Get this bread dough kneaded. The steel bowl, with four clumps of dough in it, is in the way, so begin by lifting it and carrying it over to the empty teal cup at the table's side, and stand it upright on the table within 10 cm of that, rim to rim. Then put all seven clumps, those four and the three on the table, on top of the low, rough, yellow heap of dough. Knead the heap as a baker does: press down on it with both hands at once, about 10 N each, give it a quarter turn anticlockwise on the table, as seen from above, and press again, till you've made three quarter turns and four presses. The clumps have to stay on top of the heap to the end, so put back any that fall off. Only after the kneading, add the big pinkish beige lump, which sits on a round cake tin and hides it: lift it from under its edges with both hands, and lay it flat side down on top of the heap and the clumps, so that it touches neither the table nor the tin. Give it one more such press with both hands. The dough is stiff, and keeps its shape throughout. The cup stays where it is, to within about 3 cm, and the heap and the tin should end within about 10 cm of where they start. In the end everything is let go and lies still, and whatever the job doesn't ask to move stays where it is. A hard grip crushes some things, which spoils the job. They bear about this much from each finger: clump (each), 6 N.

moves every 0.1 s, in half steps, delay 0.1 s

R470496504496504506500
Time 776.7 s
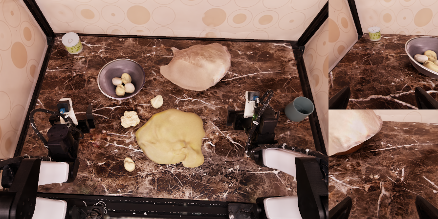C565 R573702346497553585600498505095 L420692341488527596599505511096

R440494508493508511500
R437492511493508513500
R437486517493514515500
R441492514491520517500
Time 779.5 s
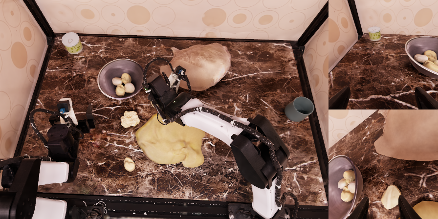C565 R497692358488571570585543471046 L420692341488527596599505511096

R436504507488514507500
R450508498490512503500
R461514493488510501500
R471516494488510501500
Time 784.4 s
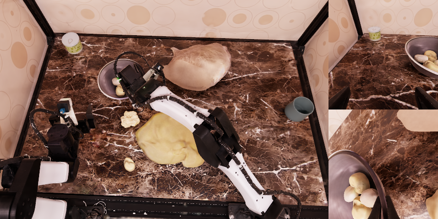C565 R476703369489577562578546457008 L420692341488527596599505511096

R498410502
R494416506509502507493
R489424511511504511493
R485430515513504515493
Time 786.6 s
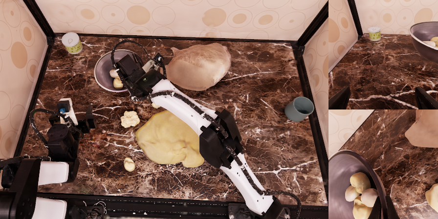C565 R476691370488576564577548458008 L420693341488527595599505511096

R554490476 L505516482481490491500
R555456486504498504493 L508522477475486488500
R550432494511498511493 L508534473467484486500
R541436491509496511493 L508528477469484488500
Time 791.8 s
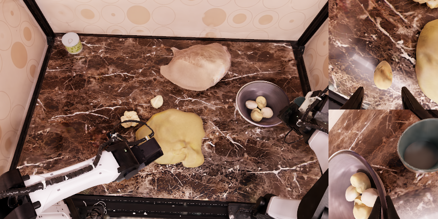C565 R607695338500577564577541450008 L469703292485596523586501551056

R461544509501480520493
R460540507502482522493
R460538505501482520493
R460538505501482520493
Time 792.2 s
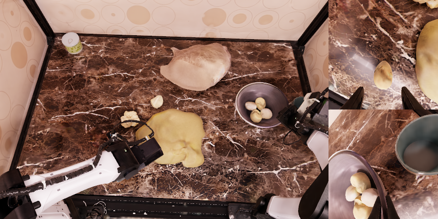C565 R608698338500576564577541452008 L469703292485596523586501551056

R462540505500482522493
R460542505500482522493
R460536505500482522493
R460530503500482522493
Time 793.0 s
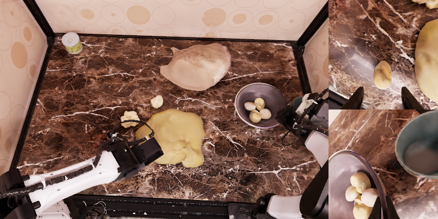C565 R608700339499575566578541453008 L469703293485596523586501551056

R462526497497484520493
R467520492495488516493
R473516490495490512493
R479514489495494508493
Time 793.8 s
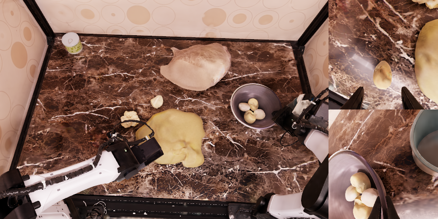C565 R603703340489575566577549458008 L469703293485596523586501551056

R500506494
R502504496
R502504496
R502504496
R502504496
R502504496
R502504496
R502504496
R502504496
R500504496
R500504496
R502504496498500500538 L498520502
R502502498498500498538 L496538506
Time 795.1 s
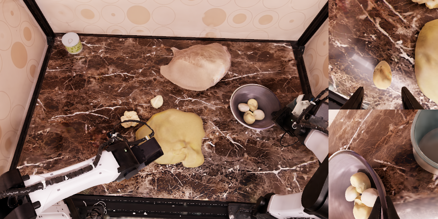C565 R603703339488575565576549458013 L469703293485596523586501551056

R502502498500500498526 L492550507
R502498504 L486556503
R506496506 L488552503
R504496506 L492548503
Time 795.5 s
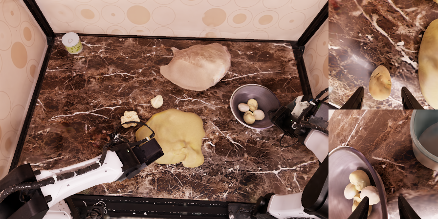C565 R602704338487576564576549457045 L469709294485596523586501551056

R507474485504496494500 L492534501
R510452465501490492500 L492522499
R507444459501490492500 L490512499
R499434456499476490500 L488510495
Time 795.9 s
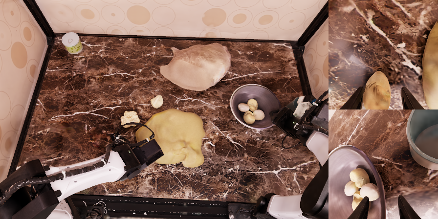C565 R604701336489576564578546459045 L470713295487596524586499550056

R487432457497464488500 L485510493
R481424455495454484500 L483512491498500502482
R474420452495448482500 L485510493498500502482
R468422448493444480500 L492504497500500502491
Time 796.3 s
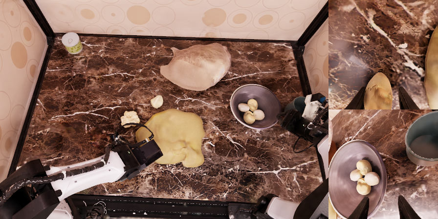C565 R605691330486578562587539470045 L469714294486596524586500550043

R464426444491444483500
R464440448489444483500 L502496502500500500494
R467448454489444483500 L502496500500500498494
R473466466489444483500
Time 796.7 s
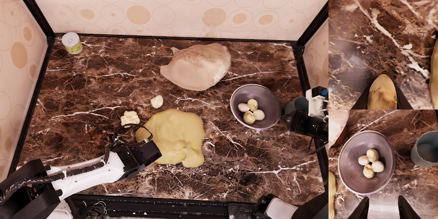C565 R603680325481581555596527493045 L468715294485596524586501550036

R478480475491446483500
R485496483489446483500
R489506489489446481500
R494508494488446479500
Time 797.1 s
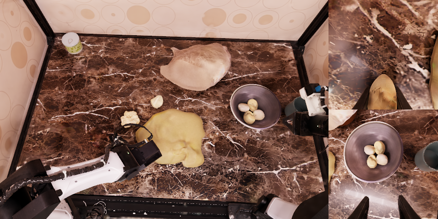C565 R602677323476585547597517517045 L468715294486596524586501550035

R492508499490446479500
R492508501490446479500
R494508500490446479500
R492508503490446479500
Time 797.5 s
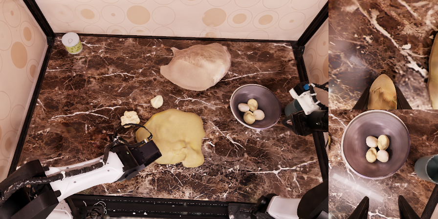C565 R602679324476590537591507542045 L468714294486596524586500550035

R490510503490446479500
R477522520492448478500
R467534536492450478500
R470530534495464484500
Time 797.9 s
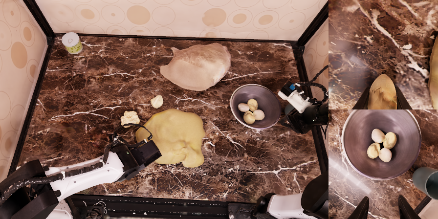C565 R600682327477593528577500564045 L468714294486596524586500550035

R469526542497472486500
R466520553501476486500
R452524562501474486500
R461518549499482490500
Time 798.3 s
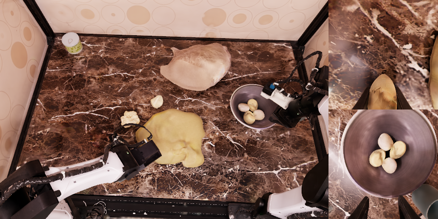C565 R594688333480595522564496577045 L468714294486596524586500550035

R463518549499484490500
R462516551499482488500
R452518556499480488500
R461516543499484490500
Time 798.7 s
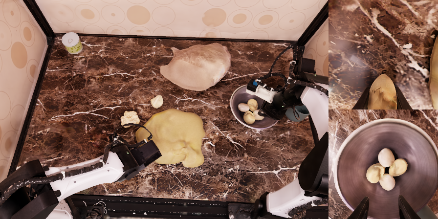C565 R587692341483597519553493584045 L468714294486596523586500550035

R470514534499488492500
R478512530499488492500
R476512528499488492500
R478512524498488494500
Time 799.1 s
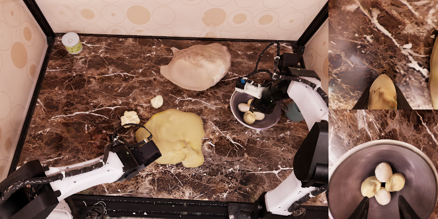C565 R582695347486597518546490588045 L468714294486596523586500550035

R481508519498490494500
R485506517498492496500
R489508511
R490512507
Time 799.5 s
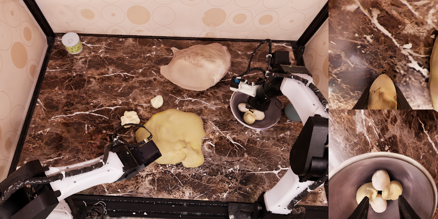C565 R579697350487598517541489591045 L468714294486596523586500550035

R492516505
R492518505
R490516501
R492514497
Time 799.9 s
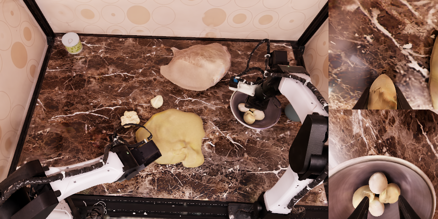C565 R579698351488597519540488591045 L468714294486596523586500550035

R491510493
R491510491494498500500
R491510491494498500500
R491510491494498500500
R493510490494500500500
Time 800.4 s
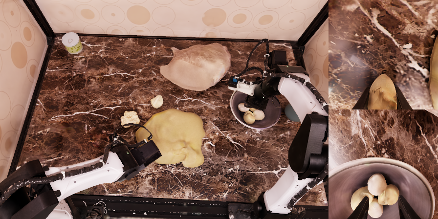C565 R579699352488597519540487591045 L468714294486596523586500550035

R497508490
R499506492
R500502496
hold
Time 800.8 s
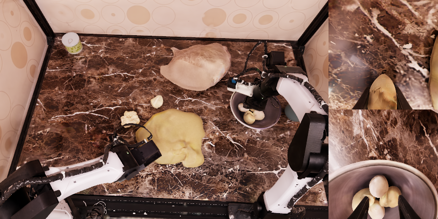C565 R578700351488598518539488591045 L468714294486596523586500550035

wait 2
R500510496495502492500 L502474498
R500518494491502485500 L504448494
R500524494491502483500 L505426492
R504522498493502486500 L501426488
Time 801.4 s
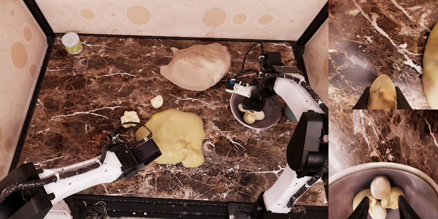C565 R577702350491599515538490592045 L469709294487596524586498550035

R508514501497504490500 L493440480496500506500
R510510503501504492500 L488458477495500508500
R506516506 L488478479495500508500
R502522506 L491492485496500506500
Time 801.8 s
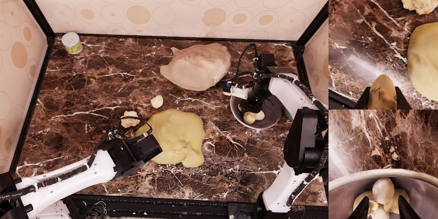C565 R578705350496599512539491592045 L470699294488596525586498550035

R501524508 L495500488
R501518510 L499500492
R501514512 L502500494
R501514512 L502500494
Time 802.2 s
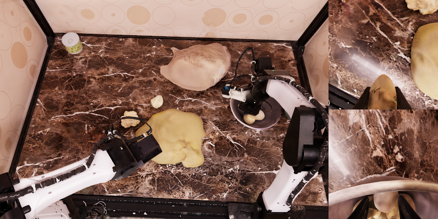C565 R578709349498599511539491592045 L469699293486596524586500550035

R501516512 L502500496
R501520510
R501514510
R501508510
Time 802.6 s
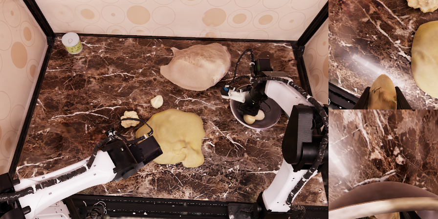C565 R578711350498599512539490592045 L469699292486596523586500550035

R503504508
R502504506
R502504506
R502502506502502500491
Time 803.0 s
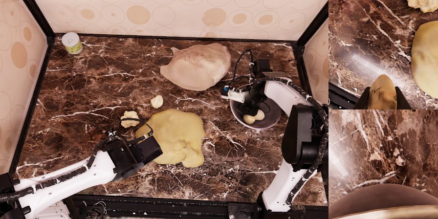C565 R578711350498599512539490592045 L469699292486596523586500550035

R502502504500502500491
R502502502500500500495
hold
hold
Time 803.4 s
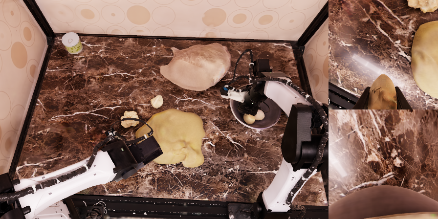C565 R578712351498599513539489591037 L469699292486596523586500550035

hold
hold
hold
R502498500500500500494
R500498500500500500494
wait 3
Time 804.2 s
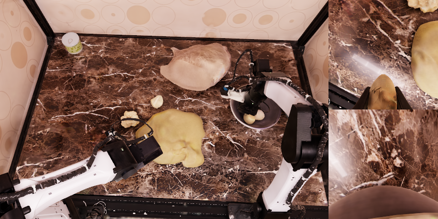C565 R578712351498599513539489591032 L469699292486596523586500550035

hold
R500478498 L525496518500502502500
R502458496 L549492535500506502500
R502452496 L555494538500506502500
R501436490 L555498540500508502500
R499422484 L555500542498510502500
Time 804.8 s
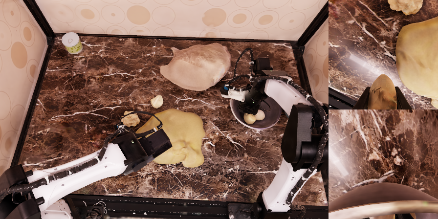C565 R578710350498599511539491592032 L477697297487596524587499549035

R498408478 L564498548498512504500
R499420482 L545500535498510504500
R500424478 L540502533498508504500
R502426470 L541502537496508506500
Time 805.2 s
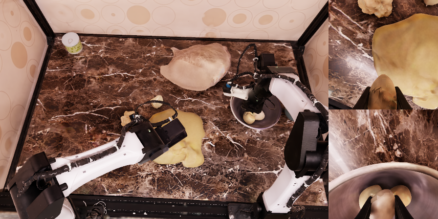C565 R578702347498599510539491592032 L487695304490596526589498545035

R501420462 L558500548496510504500
R500430472508500501500 L541504537496508504500
R499450482506500502500 L538506533496508506500
R499472492 L541506535494508506500
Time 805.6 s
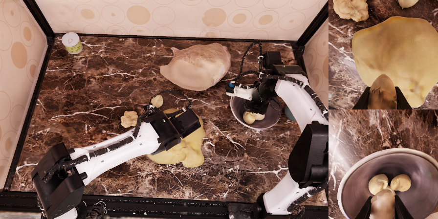C565 R578694343498599511539491592032 L497693311491596527591497541035

R500482496 L553506544496510506500
R498480500 L536510533496508506500
R498480502506500500500 L522526523494506506500
R498480504506500500500 L511540517494506506500
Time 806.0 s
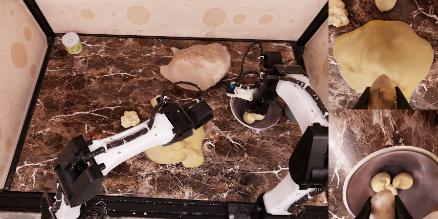C565 R578693342498599510539492592032 L506692317492596528593497537035

R498482504506500502500 L511544519494504506500
R500484504 L505546514496504504500
R498490504 L503542512
R498496504 L497538508
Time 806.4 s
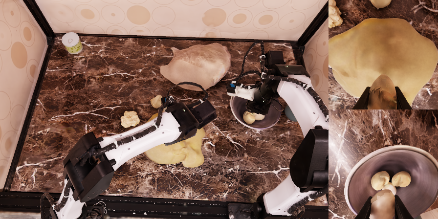C565 R578691342498599512539490592032 L508696318490596527594500534035

L492538507
L490538505
L492536505
L490540503
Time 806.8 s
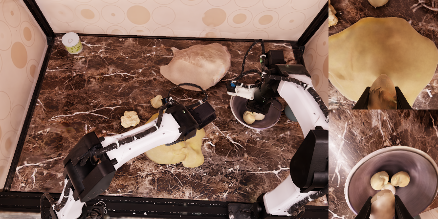C565 R577691342497599512539490592032 L508698318491596527594499534035

L488542503
L488538503
L490532505
L492526505
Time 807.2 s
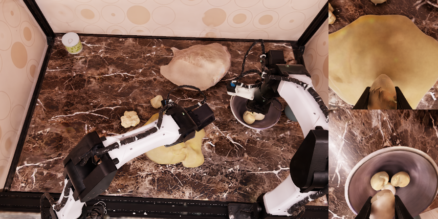C565 R577691342497599512539490592032 L508701318491596527594499534035

L492524505
L490524505
L490524503
L490522503
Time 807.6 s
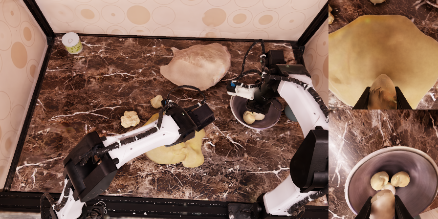C565 R577691342497599512539490592032 L508701318491596527594499534035

L492518501
L496512500
L500504498
hold
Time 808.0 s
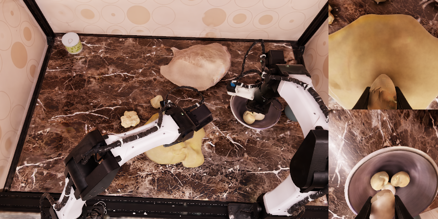C565 R577691342497599512539490592032 L507704319490596526594500534035

hold
hold
L500500498498500500510
L500500498498500500510
L500500498498500500506
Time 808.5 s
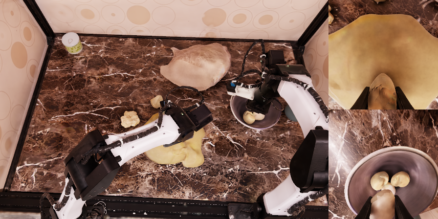C565 R577691342497599512539490592032 L507704319490596526594500534041

hold
hold
hold
hold
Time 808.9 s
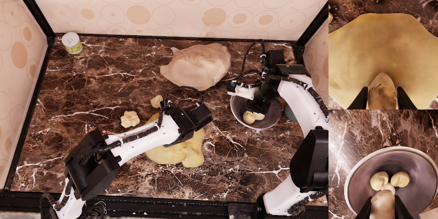C565 R577691342497599513539490592032 L507704318490596526594500534044

hold
L500468502500508500500
L498438506502518500500
L500436506502518498500
L497442516504528496500
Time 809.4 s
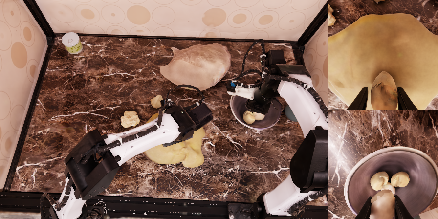C565 R577691342497599513539490592032 L506702319489596525595503530044

L492450525504540496500
L489458541504550494500
L486466551506556494500
L488478553506560494500
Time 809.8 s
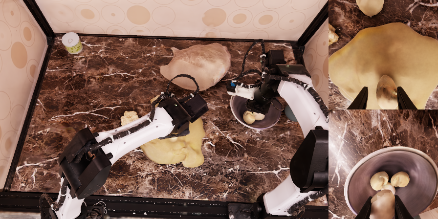C565 R577691342497599513539490592032 L504698323493597525599504514044

L492482553506562494500
L496482552508564493520
L498478556507564491520
R478494479500498500500 L498478554507564491510
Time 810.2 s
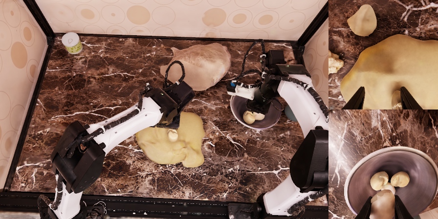C565 R577691342497599513539490592032 L499700331499597524599504487058

R457488461 L500480552507562491500
R455486455 L507480540509550491500
R442480444502498500500 L513482537509546491500
R441480438 L513482539509544491500
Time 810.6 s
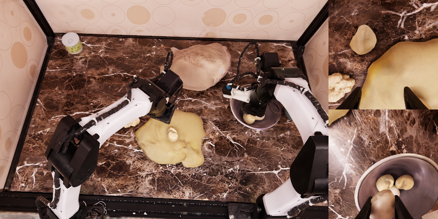C565 R572690339496599513537489592032 L495700338505597522593503463063

R437482428498500498500 L511484543507544491500
R456488447 L513486539507530491500
R458490447 L511490539507532491500
R456494443496504496500 L511492539507534491500
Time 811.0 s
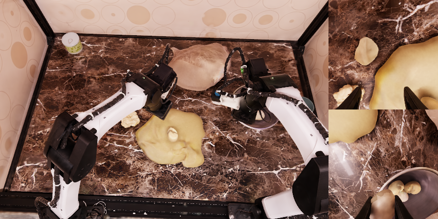C565 R562686332495599515534488593032 L493699343510597521585503448063

R439492430 L509490547507540491500
R458490445 L509488541507530491500
R457498455500500496500 L505490542505534492500
R451506461498494496500 L505494542506538494500
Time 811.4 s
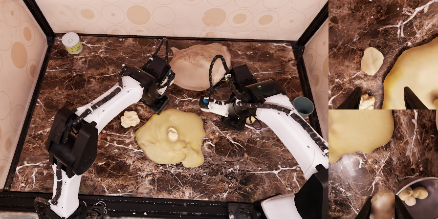C565 R552684326494599514532489594032 L491700348514597519577502436063

R447510464498490496500 L505496542506538494500
R437512462500492496500 L504498534504536494500
R435518465 L508496524504536494500
R427524461498500496500 L513494519504536494500
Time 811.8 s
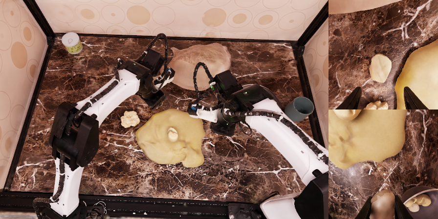C565 R542685321493599513525489596032 L489701354517597517566501425063

R454524473498504496500 L515492513504526494500
R456526475498506494500 L517498511504518494500
R448522474500506496500 L517502509504510494500
R429524463 L517508511503508492500
